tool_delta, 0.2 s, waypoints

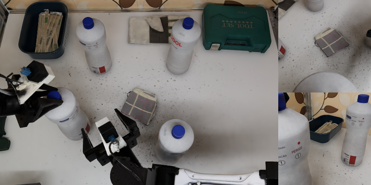R -101 630 191, -53 13 84, 85 0 53, 90. L -208 566 238, 68 63 37, 49 -2 -87, 30. Camera 854, -1 92 40, 100 1 0

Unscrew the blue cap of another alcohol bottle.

R466474499506509498501 L500500500500500500484
